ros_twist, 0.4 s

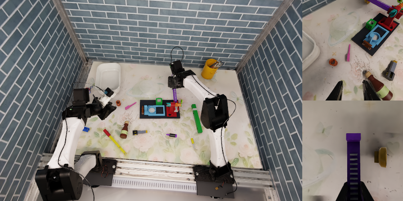R 520 -90 84, 48 5 -87, 7 -100 -1, 18. L 270 250 183, 55 -49 -68, -67 -74 0, 33. Camera -107 35 911, 51 2 -86, 7 -100 2

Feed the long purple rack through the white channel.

right_twist: {linear: {x: -0.012, y: 0.014, z: 0.002}, angular: {x: 0.02, y: -0.02, z: 0.02}}
right_gripper: {position: 0.004}
left_twist: {linear: {x: 0.000, y: 0.000, z: 0.000}, angular: {x: 0.00, y: 0.00, z: 0.00}}
left_gripper: {position: 0.033}
